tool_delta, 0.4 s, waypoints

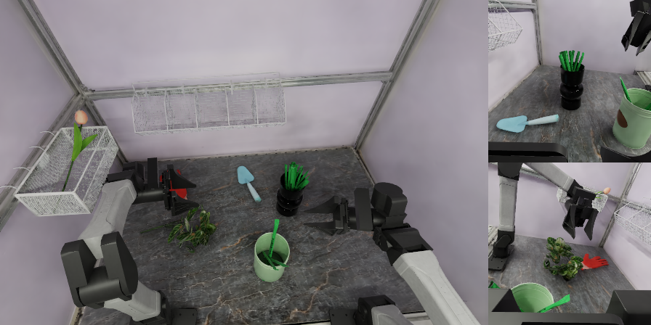R 167 597 309, -98 11 17, 13 -27 96, 32. L -173 636 413, 95 18 26, 27 -2 -96, 74. Camera 858, -1 75 66, 100 2 0

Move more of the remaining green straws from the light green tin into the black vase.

R501441508509506484501 L501500500500499500499
